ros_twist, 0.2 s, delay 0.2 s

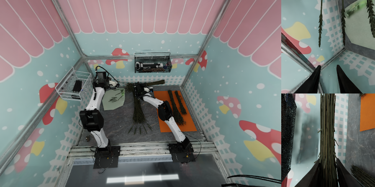R 579 -44 191, 84 -50 -19, -26 -7 -96, 38. L 544 330 294, 84 11 -53, -54 31 -78, 39. Camera -126 55 884, 65 -4 -76, -5 -100 2

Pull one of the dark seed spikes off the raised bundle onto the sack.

right_twist: {linear: {x: 0.000, y: 0.000, z: 0.003}, angular: {x: 0.00, y: 0.00, z: 0.00}}
right_gripper: {position: 0.000}
left_twist: {linear: {x: 0.002, y: -0.012, z: 0.002}, angular: {x: 0.00, y: 0.01, z: -0.01}}
left_gripper: {position: 0.039}
